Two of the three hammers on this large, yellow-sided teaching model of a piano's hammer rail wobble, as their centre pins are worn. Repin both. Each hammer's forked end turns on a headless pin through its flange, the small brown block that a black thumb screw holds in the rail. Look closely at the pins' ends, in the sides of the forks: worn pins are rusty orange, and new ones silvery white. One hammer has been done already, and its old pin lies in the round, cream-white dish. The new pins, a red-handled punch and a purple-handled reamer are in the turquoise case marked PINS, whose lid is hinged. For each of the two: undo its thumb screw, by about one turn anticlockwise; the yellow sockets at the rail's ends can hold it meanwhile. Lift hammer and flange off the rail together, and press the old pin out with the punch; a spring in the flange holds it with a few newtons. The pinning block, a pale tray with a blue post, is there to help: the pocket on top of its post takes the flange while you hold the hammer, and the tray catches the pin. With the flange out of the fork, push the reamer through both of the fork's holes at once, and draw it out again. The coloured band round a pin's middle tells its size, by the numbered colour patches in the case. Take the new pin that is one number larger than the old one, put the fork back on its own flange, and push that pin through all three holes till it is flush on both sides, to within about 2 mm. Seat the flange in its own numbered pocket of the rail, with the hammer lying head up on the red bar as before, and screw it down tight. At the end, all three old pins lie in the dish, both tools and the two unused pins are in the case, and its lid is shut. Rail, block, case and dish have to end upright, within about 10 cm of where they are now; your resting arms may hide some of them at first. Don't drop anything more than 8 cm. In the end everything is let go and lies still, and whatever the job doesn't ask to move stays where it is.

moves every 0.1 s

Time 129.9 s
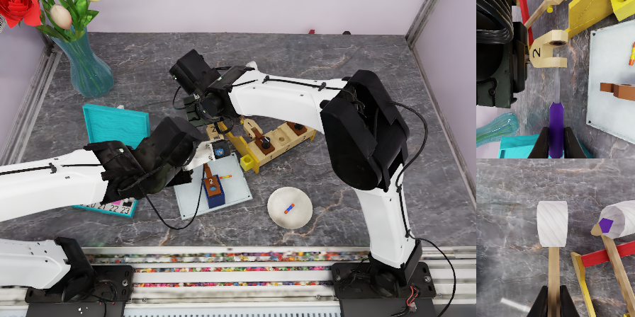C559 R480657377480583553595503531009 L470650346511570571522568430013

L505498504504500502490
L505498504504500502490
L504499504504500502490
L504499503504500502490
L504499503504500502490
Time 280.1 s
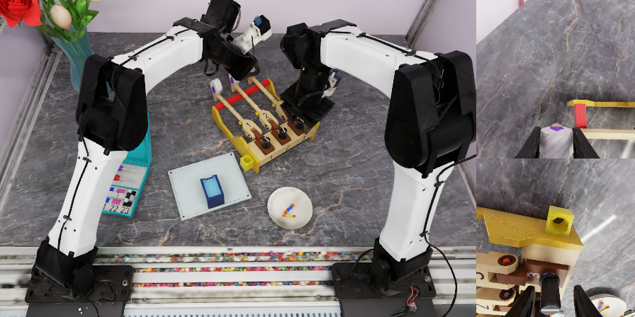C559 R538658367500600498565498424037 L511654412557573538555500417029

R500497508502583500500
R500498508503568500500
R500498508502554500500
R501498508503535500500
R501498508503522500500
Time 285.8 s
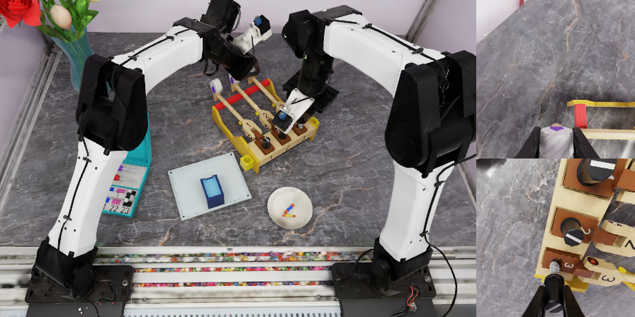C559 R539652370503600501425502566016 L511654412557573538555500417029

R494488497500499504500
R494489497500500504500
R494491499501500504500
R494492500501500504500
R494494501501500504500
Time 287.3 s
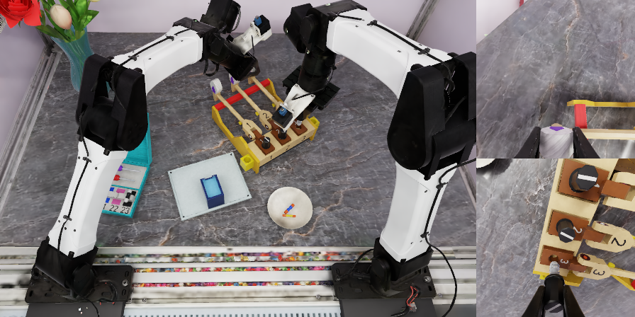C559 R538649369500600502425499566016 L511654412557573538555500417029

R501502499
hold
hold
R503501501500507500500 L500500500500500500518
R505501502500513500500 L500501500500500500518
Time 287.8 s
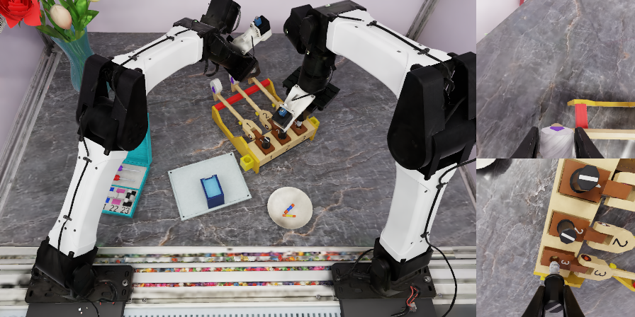C559 R538649369500600501426499567016 L511656412556574537555500417040

R510500506500526500500 L499495497499501501513
R514499509500536500500 L499483494498501501500
R518499512500545500500 L501464497
R519499514500550500500 L504449501503502498500
R518499516501551501500 L494446492505505498500
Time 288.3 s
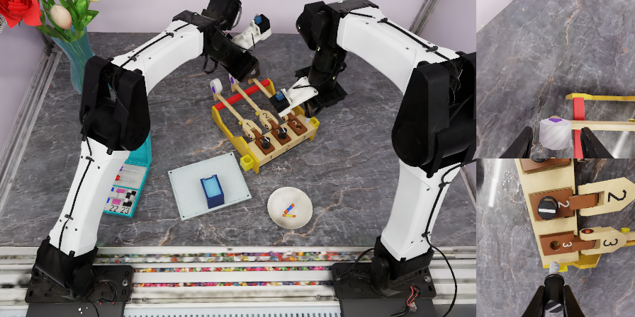C559 R544649372500600502463498593016 L510652411554577535556499417047

R518501517500551501500 L482451479505507500500
R515506516500544501500 L464455458502510503500
R511510517501537501500 L453439449504512503500
R506518511499525500500 L449426445505514502500
R504524507497516500500 L450427439504516502500
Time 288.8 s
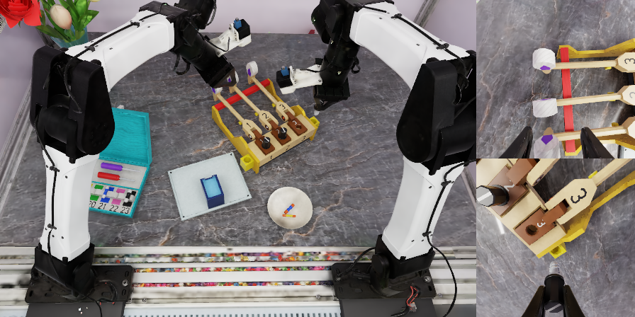C559 R549648376500600504507496600016 L492644395548584526548500412047

R502523504497509499500 L452437437504517502500
R502520503496505499500 L449450435502518503500
R501516504497503499500 L447461434501518504494
R501513504498502499500 L446466434501520504494
R501512504 L445473432501521504488
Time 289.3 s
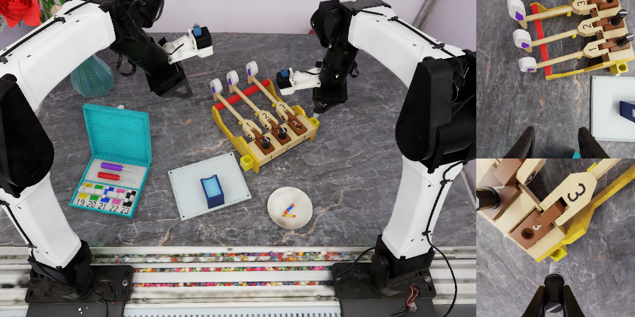C559 R550651376500600503512497599016 L469633373544588516532501405040

R501512504 L445477431501523504488
R501511503 L445482436502524504488
R501507502 L446484441504526504488
R501502502 L448502454506526503491
R501499501 L451519464507525504500
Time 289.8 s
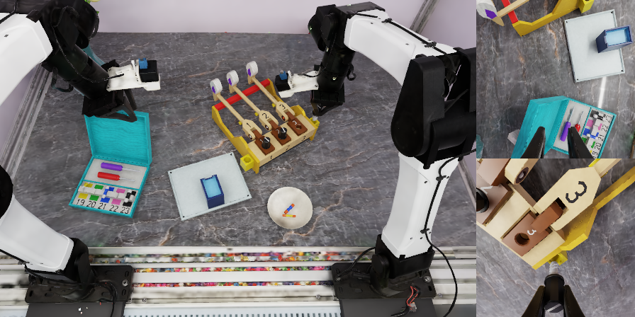C559 R550654376501600501513499599016 L444634354538592506510502401021

L456538473507524504500
L459547482508523504500
L461550488508521504500
L461550491508519504500
L470543495506516503500
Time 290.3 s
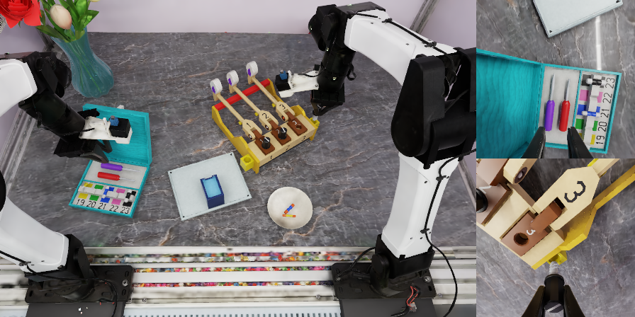C559 R550654376500600501513499599016 L426658343534594495490498400021

L478536496505513502500
L490523498505509500500
L496515497503506499500
L500505500503503499500
L500498502503502499500
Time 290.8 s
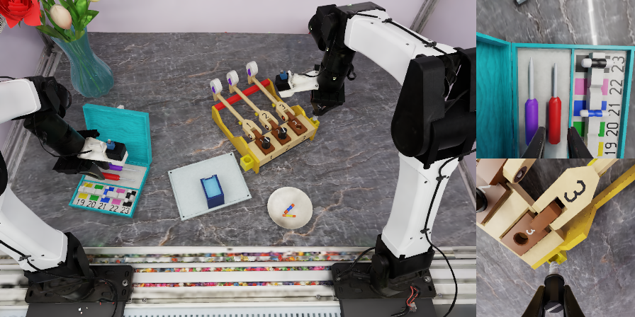C559 R550654376501600501513499599016 L422669340532594492482497402021

L501494502503501498500
L501493501502501498500
L502493501
L502493500
L502493500
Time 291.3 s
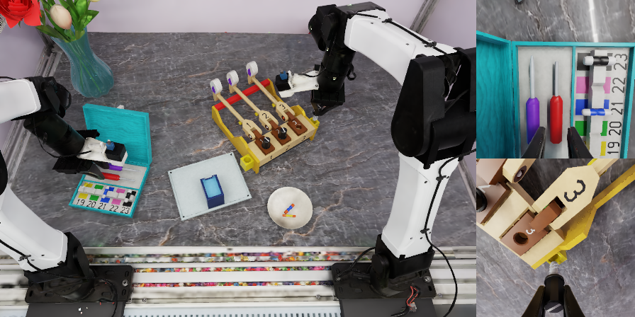C559 R550654377501600501513499599016 L422669341532595492481498402021

L502493500
L503493500
L503493501
L502494502
L501496502
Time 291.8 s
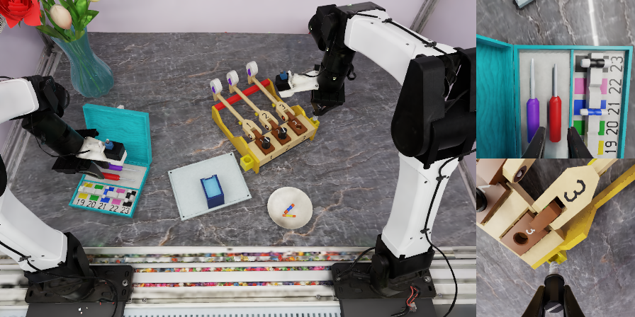C559 R550654377501600501513499599016 L422668341533594493481499402021

L500498502
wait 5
R500500501 L500503501501499501500
R499502502501500501500 L499505502
R499504503 L499508502
R499506504502500501500 L499512501502499501500
R499510504 L500515500
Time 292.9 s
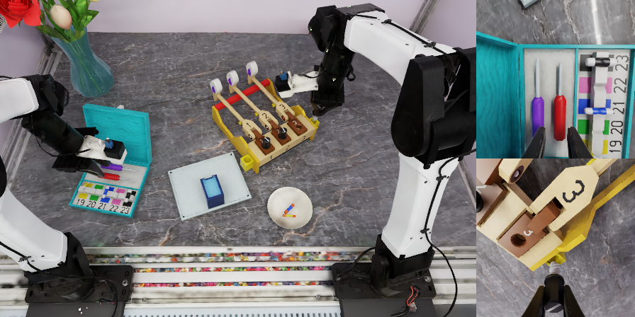C559 R550655377501600502513498599016 L422668342533594495481501402021

R499513504 L500518498
R499515503 L500516498499499500500
R498516503 L500516497
R499516501 L500514496
R500514500499500500500 L501513495497499500500
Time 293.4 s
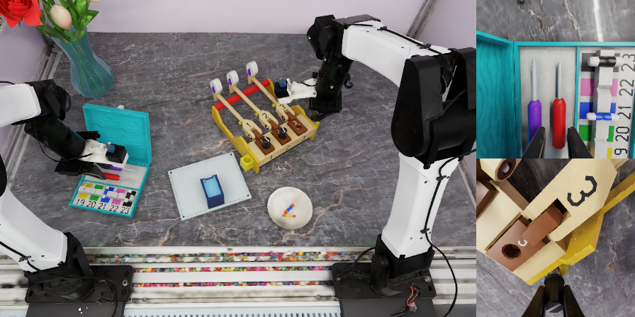C559 R550660377500600502513498599016 L422670341533594496481502402021

R500509500 L501511496497499500500
R500505501 L501511496497499500500
R500505500 L501511496497499500500
R500506500 L501510497
R500505500 L501509497
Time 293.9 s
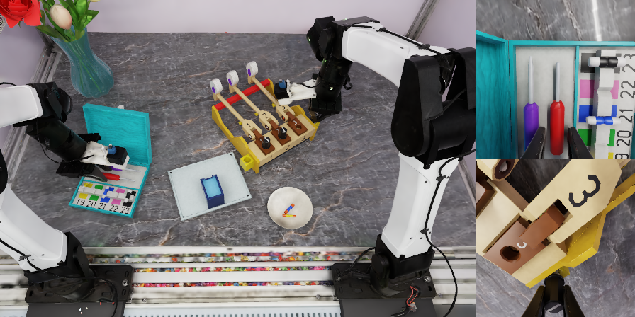C559 R550661376500600502513498599016 L423672341533594494481501402021

R500505500 L500505498
R500505500 L500502499
R500505500
R500505500
R500505500
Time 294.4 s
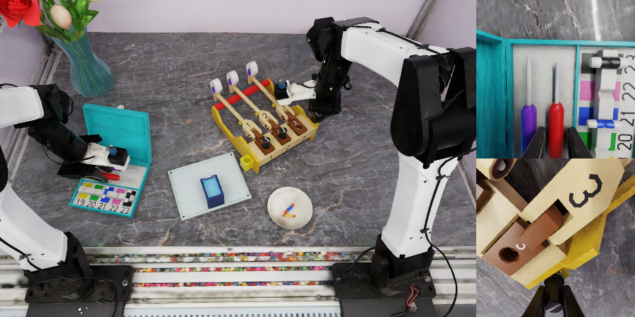C559 R550661377500600502513498599016 L423673341533594494482500402021

R500503500
hold
hold
hold
R500500500500500500517 L500500499500500500480
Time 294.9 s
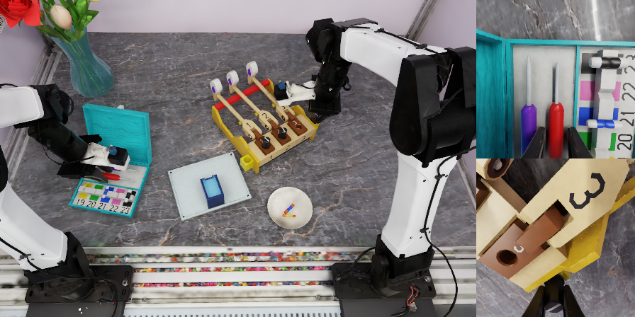C559 R550662377500600501514499599018 L423673341533594494482500402017

R500500500500500500517 L500500499500500500480
R500500500500500500512 L500500499500500500488
L500500499500500500488
L500500500500500500488
hold
R500493496499501500500
R501486493497501500500
R495476499500505502500
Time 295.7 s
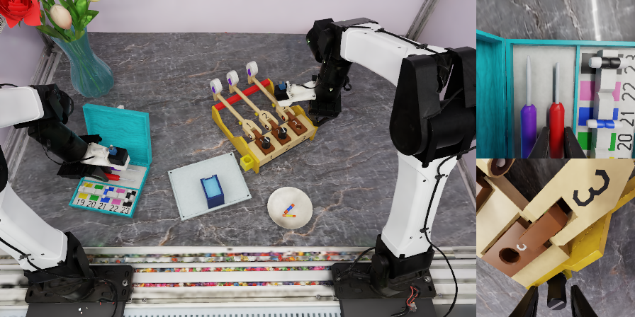C559 R550661376501600500514500599032 L423673341533594494482500402013

R489466507504508504500
R471463525511520510500
R456462536517530515500
R443468544519537521500
R435475548520540525500
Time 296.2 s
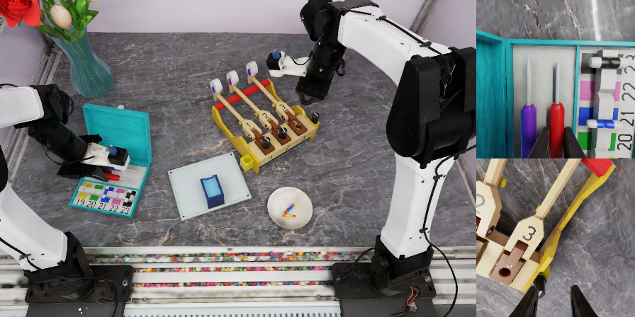C559 R540651386492598516541489590032 L423673341533594494482500402013

R434484550518541529500
R435491552517541532500
R442501545513536530500
R448508537511530527500
R465516519505520518500
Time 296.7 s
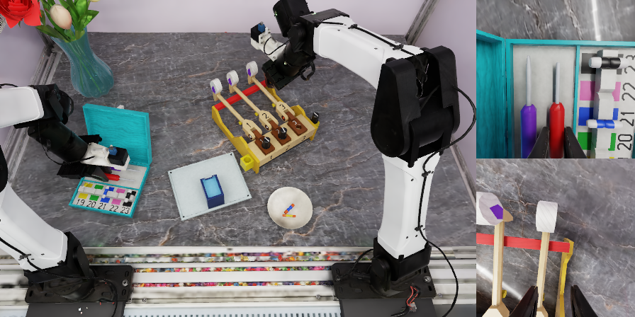C559 R522653399478590537578493563032 L423673341533594494482500402013

R478520507501513511500
R485511504501507507500
R488501505502503506500
R488495506503501505500
R488494505503500505500
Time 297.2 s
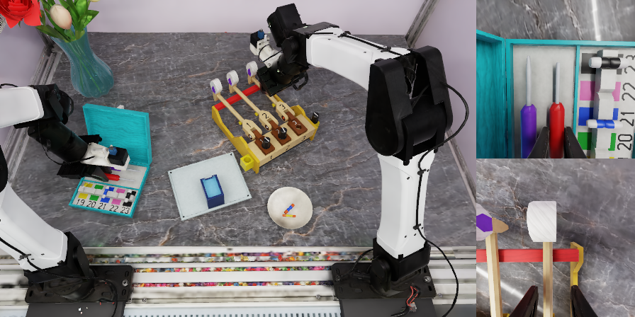C559 R520658399477590537583498555032 L423673341533594494482500402013

R489495505503500504500
R489495505504499504500
R490495504503499503500
R492497502502499502500
R496499500
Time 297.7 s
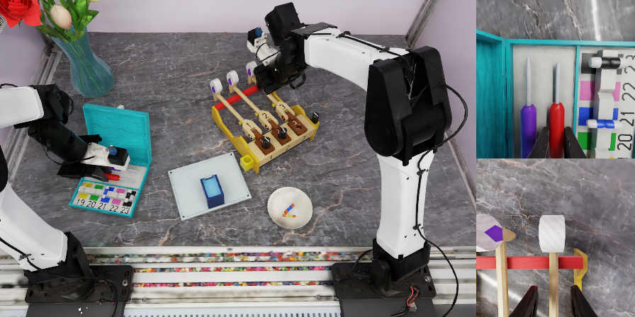C559 R518657400474588539583500556032 L423673341533594494482500402013

hold
hold
hold
hold
R500507502501500500500
R499513504502500501500
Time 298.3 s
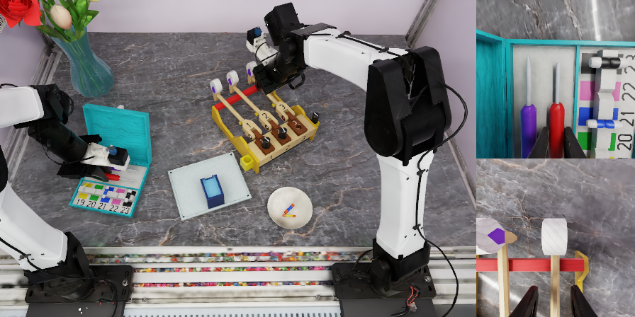C559 R517658401474588540583500556032 L423673341533594494482500402013

R500517503
R500517502500500500500
R500513501
R501510500499500499500
R501506500
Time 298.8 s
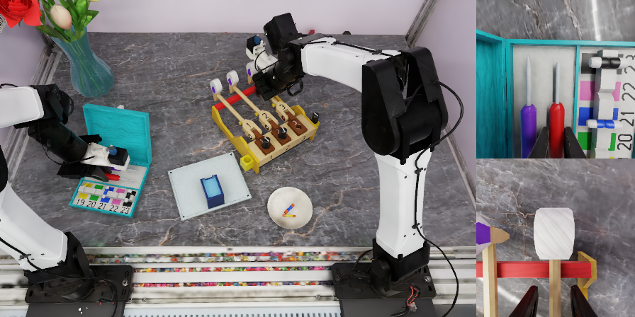C559 R517663400474588539583500556032 L423673341533594494482500402013

R501505500
R501503500
R501502500
hold
hold
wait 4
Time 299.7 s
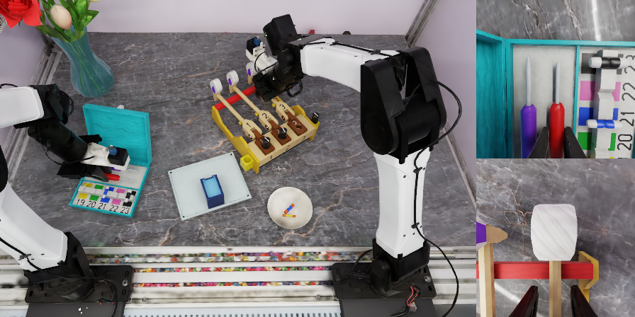C559 R517664400474588539583500556032 L423673341533594494482500402013

R501500500501500500468
R501500501501500500468
R501500500500500500487
R501500500500500500491
R501500500500500500491
R501500500500500500491
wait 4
R501497498
R501495496498500499491
R502492494
R504488493496500498491
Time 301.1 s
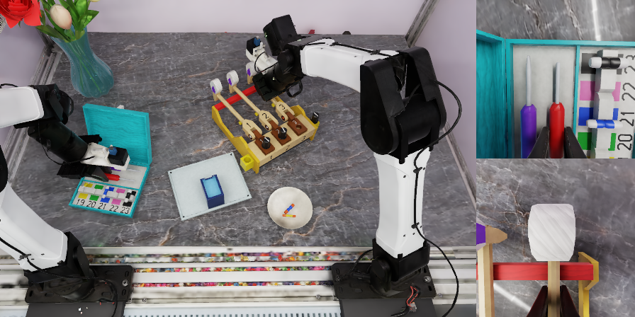C559 R517664400474588539583500556009 L423673341533594494482500402013

R506476489495500497491
R507465486493500497491
R507445488495501497492
R508430488496502497492
R493422486501505499492
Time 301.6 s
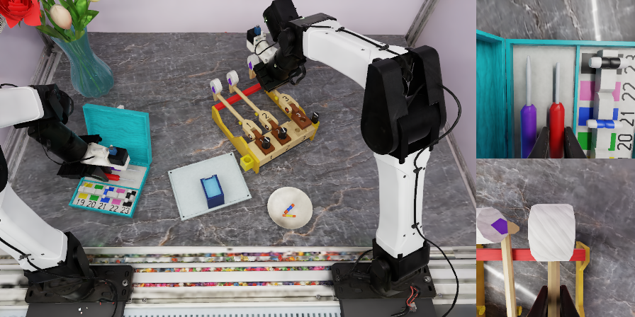C559 R518653399477591533583501555009 L423673341533594494482500402013

R480422481505508499492
R464440467505510500492
R452455458505511500492
R450468455504513501491
R453475458504515502492
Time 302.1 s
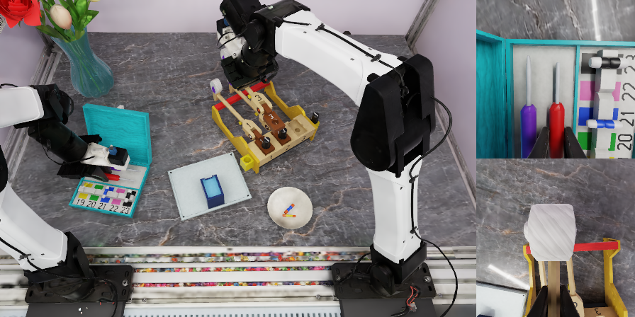C559 R501641387480591536586499551009 L423673341533594494482500402013

R455482463505516503492
R454487467506516505492
R456502471506515505492
R456518474505514505492
R465534480504512503492
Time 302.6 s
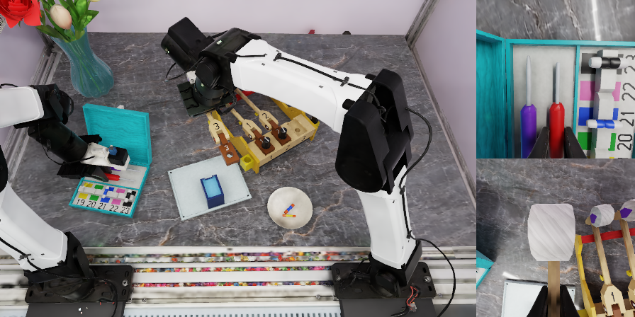C559 R479644368481590540591501541009 L423673341533594494482500402013

R472545483502510501492
R482538490502508501492
R487525497503507502492
R493514502504505502492
R497510503503504500492
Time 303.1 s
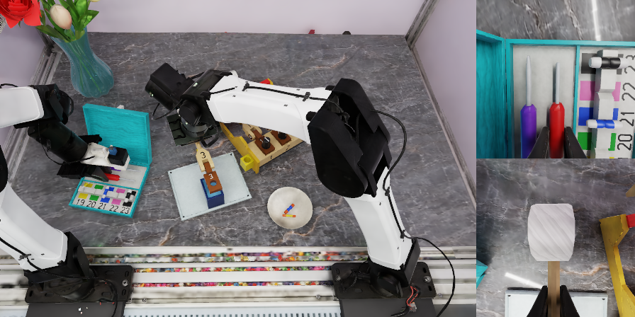C559 R474659362484591538593501536009 L423673341533594494482500402013

R499506503503503499492
R499503503503502499492
R499500503503502499492
R499498503503501500492
R499497503503501500492
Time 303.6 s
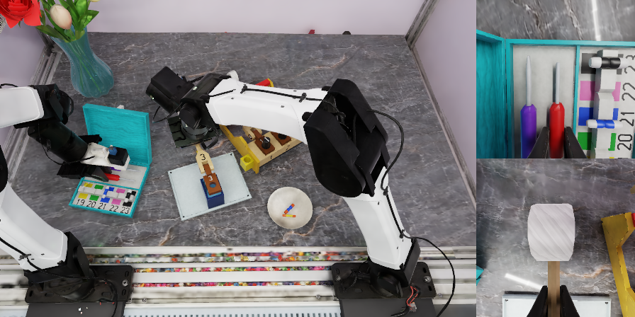C559 R474661363484591538594501535009 L423673341533594494482500402013

R499497502503501499492
R499497502503501499492
R499497501
R499498501
R499498501
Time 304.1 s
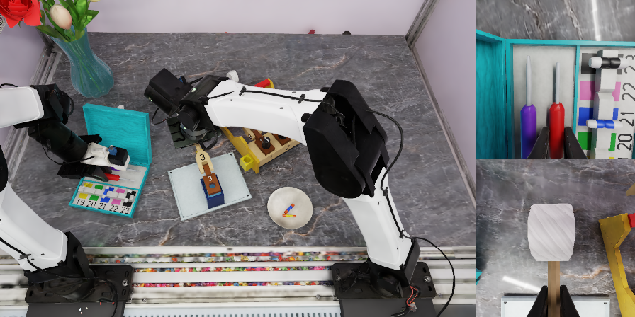C559 R474661363486590541594499534009 L423673341533594494482500402013

R499498501
R499498501
R499499501
R498499501
R498499501
R499499501
R499498500
R499498500
R499498500 L501492495498500500490
L502484491496500499490
L502471498500498500490
L501460509506495502490
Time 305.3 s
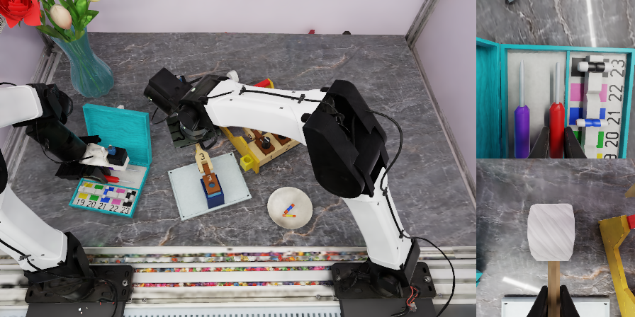C559 R473661363486590541594499534009 L423670339534594492483498401013

L513461512521484507490
L526469507531475509490
L536478494536466510490
L533481494539459509490
L535480500541458502490
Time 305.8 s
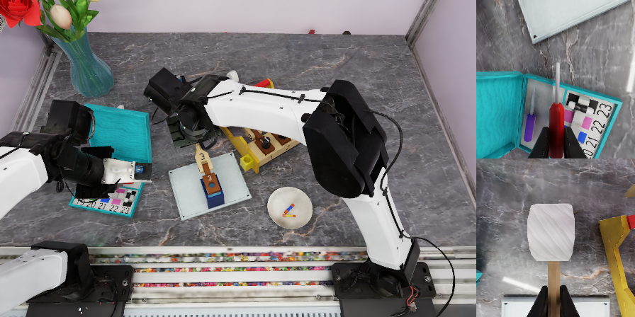C559 R473661363486590541594499534009 L437662331518593533502533406013

L537478502542459495490
L538483506532467489490
L537487508523474486490
L526492512513480488490
L523496511507487491490
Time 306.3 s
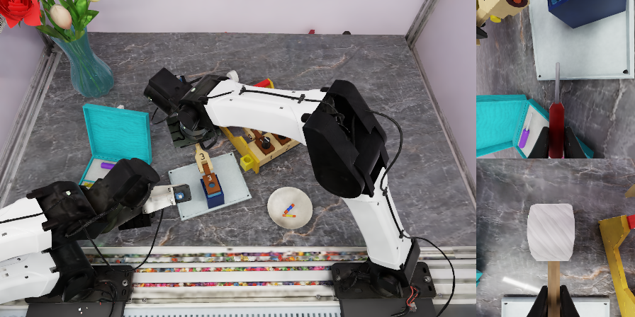C559 R473661363486590541594499534009 L453663325513581557518554418013

L515494513506491492490
L511490513507494492490
L510486513508496492490
L509485512508497493490
L508487511507497494490
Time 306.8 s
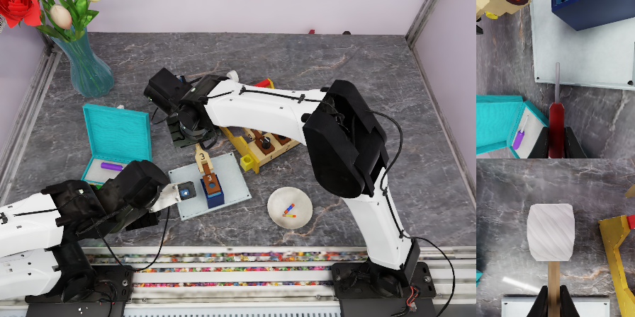C559 R473661363486590541594499534009 L454664326511581557523554419013

L508488510506498495490
L507489509505498495490
L505491507504499496490
L504493504503499497490
L503495503
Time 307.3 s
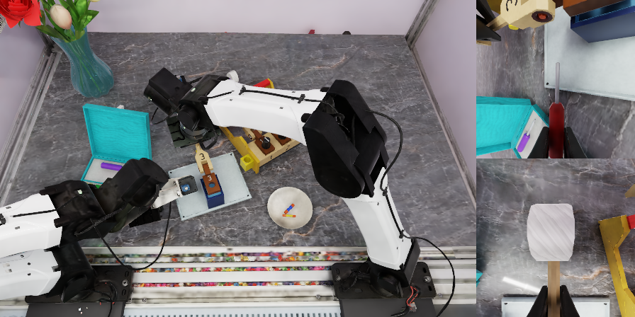C559 R473661363486590541594499534009 L456662328514578562527557422013

L501497501
hold
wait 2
R499501501 L503499501499501499490
R499502502500501501491 L506500501498501499490
R499503503 L509500502497501498490
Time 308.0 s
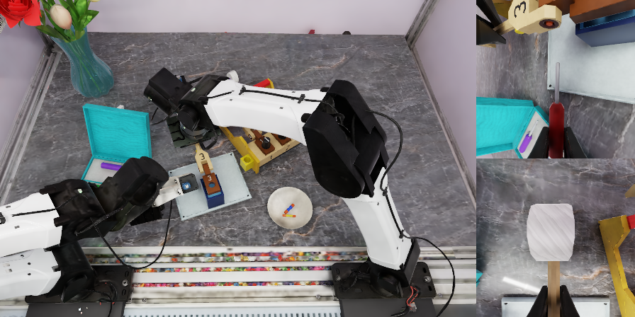C559 R473661363486590541594499534009 L456661329514577562528557423013

R500505504 L513500502496502497490
R500507503501501501491 L514500502496502496490
R500510502 L514500503496502495490
R502512500 L510501503496501496490
R505515498 L507501503496500497490
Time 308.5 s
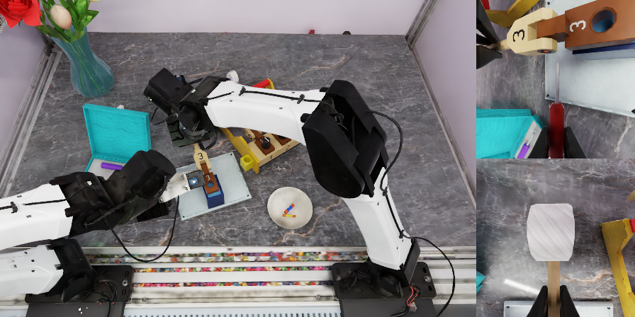C559 R473661364484589542594501534009 L460661330517579559528553420013

R505513498 L505501502497500498490
R504510499 L503501501
R502507500 L502502500
R502506500 L501502500
R502506500 L501502500
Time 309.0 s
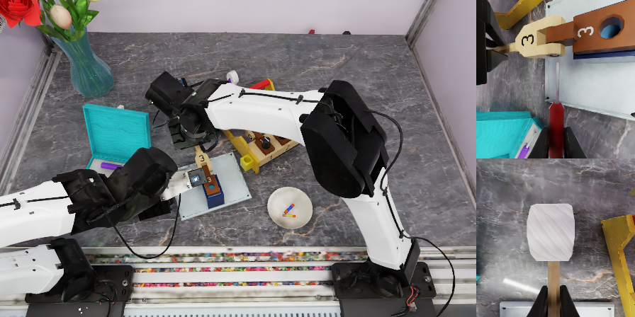C559 R473663363485590542594500534009 L461660330517580558528552420013

R502506500 L501502500
R502506500 L501502500
R502504500
R501502500
hold
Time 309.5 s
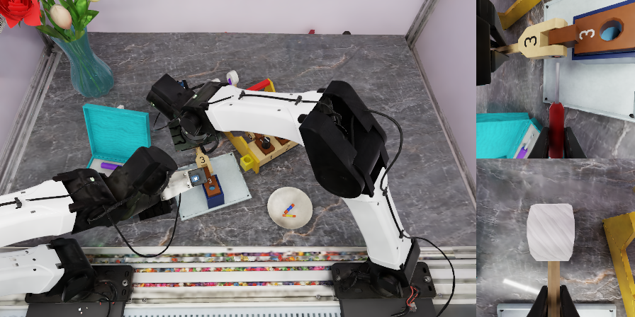C559 R473664363485590542594500534009 L462661330518580557529551419013

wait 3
L500500500502500501490
L501499501
hold
L500500501503500502490
L500499501503500502490
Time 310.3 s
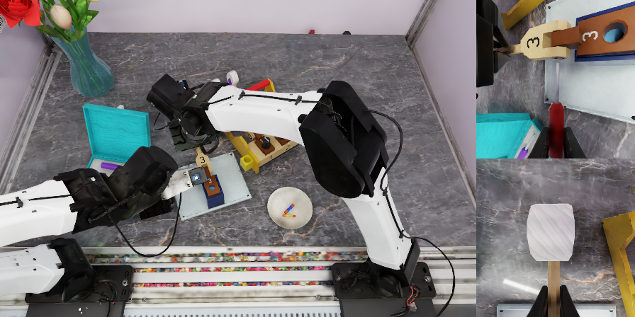C559 R473664363485589542594500533009 L462661331518579558529552420013

L501499501504500502490
L501500500503500503490
L500500500503500503490
L500501500503499503490
L500500500502499502490
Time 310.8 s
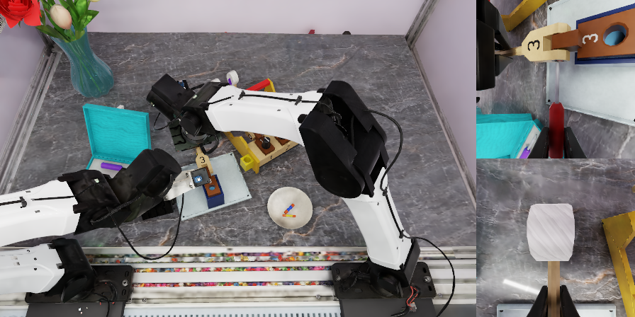C559 R473664363485589542594500533009 L462661331516578560528555421013

hold
hold
hold
hold
hold
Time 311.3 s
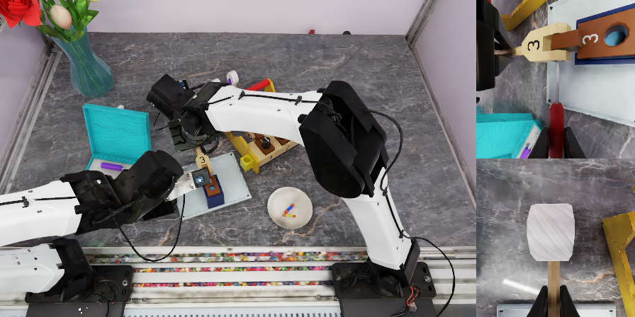C559 R473664363485589542594500533009 L462661331515578561528555422013

hold
hold
hold
L501501499
hold
L502501499
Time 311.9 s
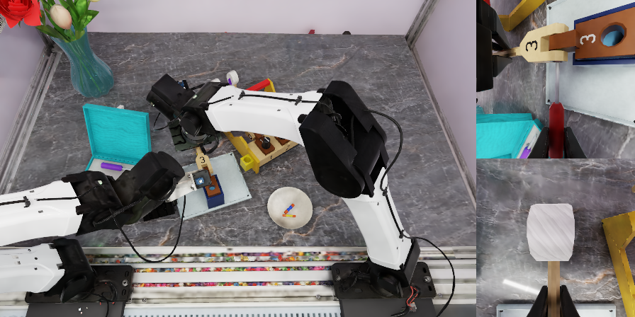C559 R473664363485589542594500533009 L463661331515578561528556422013

L502500500500501499490
L503499501
L504498502501501498490
L506498502
L507497502502501498490
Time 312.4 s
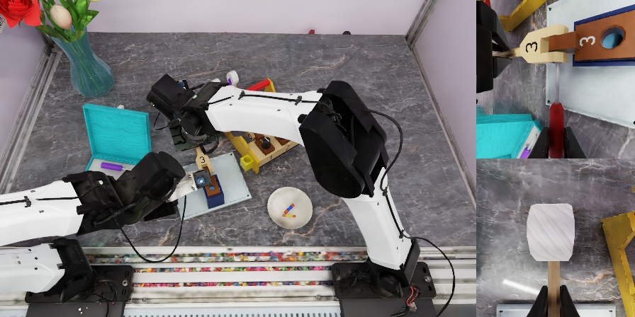C559 R474664363485589542594500533009 L463661331515578561528556422013

L508496502502501497490
L509495502503502496490
L510494503503501495490
L511493504503501495490
L511493504503501495490
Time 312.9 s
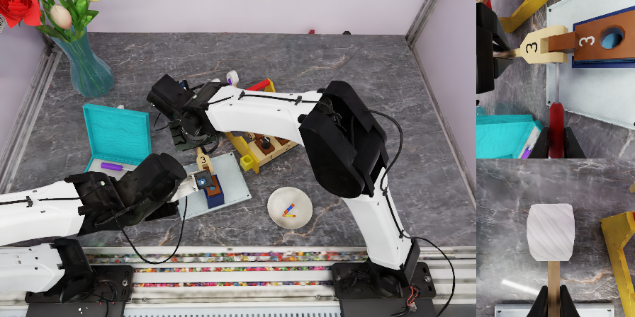C559 R474664363486589542594499533009 L463661331515577562527557422013

L512493505504501495490
L513494505504501496490
L513494505504501495490
L513494504503501495490
L511494503503501495490
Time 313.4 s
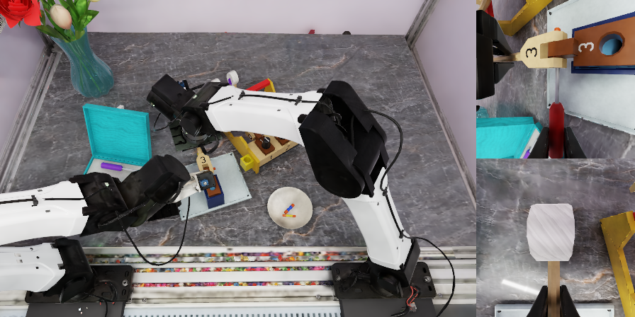C559 R474664363486589542594499533009 L464661331515576563526559423013

L511494502503501495490
L510494502502501495490
L510494502502501495490
L510494502502501495490
L510494502502501495490
